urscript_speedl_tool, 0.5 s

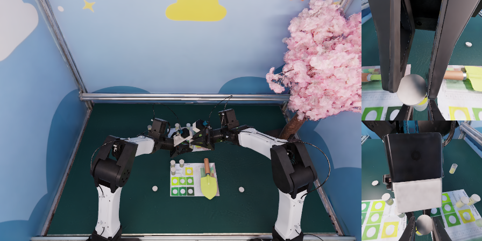R 65 761 527, -89 45 9, 8 -3 100, 22. L 53 814 522, 90 42 9, 9 0 -100, 19. Camera 895, 1 76 65, 100 -1 0

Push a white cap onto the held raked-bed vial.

speedl(in_tool([-0.001, 0.000, 0.000, 0.00, 0.00, 0.00]), a=5) # right
rq_move(232) # right
speedl(in_tool([-0.001, -0.001, 0.001, 0.01, 0.00, -0.01]), a=5) # left
rq_move(240) # left
